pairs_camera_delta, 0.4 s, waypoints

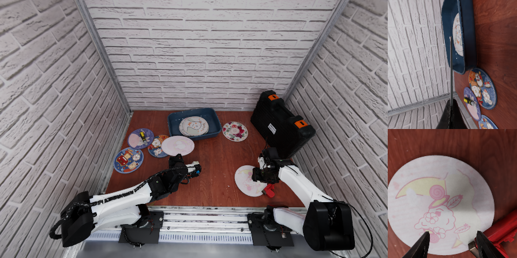R 354 270 852, -3 48 88, 99 14 -4, 58. L -75 137 790, 9 -52 85, -5 85 53, 2. Camera 886, 1 -63 -78

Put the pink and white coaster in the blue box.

R: position x=+75 y=-6 z=-17 rotation rx=-9.4 ry=+20.9 rz=+28.9 grip=-1 | L: position x=+50 y=-101 z=+72 rotation rx=+0.3 ry=+10.6 rz=+10.9 grip=-2
